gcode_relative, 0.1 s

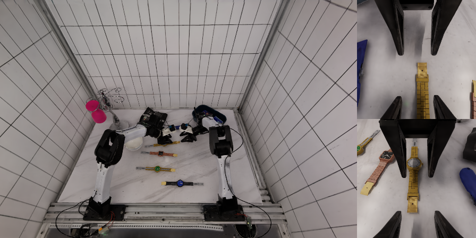R 433 -96 37, -13 84 -53, 99 14 -2, 43. L 420 -17 37, 10 -69 -72, -99 -15 1, 42. Camera -141 -83 891, 66 1 -75, 0 -100 -1

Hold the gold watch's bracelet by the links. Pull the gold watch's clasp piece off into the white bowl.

T1 G91 G1 X-4.3 Y2.8 Z-9.5 A0.1 B0.4 C0.6 S41.7
T2 G91 G1 X-1.2 Y-1.1 Z-4.5 A-0.1 B-0.2 C0.0 S41.0
